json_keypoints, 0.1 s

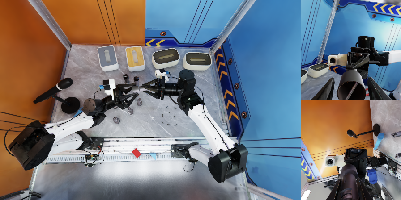R 263 -16 313, -1 99 -11, -20 -11 -97, 25. L 246 31 313, 41 -84 35, -90 -31 31, 54. Camera 15 -35 849, 34 -2 -94, 9 -99 5
{"right": {"points": [263.9, -135.6, 326.5, 267.4, -13.8, 335.4, 258.5, -18.7, 291.4]}, "left": {"points": [197.2, 132.1, 270.7, 212.8, 19.4, 324.0, 279.6, 42.4, 301.4]}}

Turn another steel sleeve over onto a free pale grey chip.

{"right": {"points": [263.9, -135.5, 326.7, 266.1, -14.5, 329.5, 259.8, -18.0, 297.9]}, "left": {"points": [197.0, 132.0, 270.7, 214.5, 20.0, 323.6, 278.1, 42.0, 301.9]}}
